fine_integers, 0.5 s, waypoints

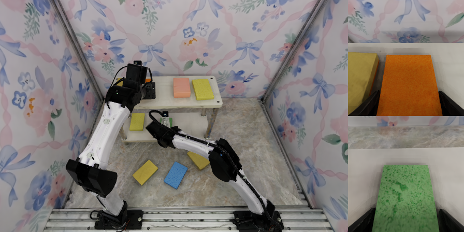R 434 111 81, 77 -2 -63, -2 -100 1, 85. L 452 208 367, 82 2 -58, 3 -100 0, 79. Camera -113 69 872, 63 0 -78, 0 -100 0
43401,11115,8074,28267,-256,13397,8536,45187,20818,36661,-27767,-353,-14345,7937

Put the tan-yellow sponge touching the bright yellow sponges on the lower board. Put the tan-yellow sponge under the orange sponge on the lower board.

36778,9619,14736,29131,1963,14713,8555,35621,20813,39197,-27810,880,-15005,8018
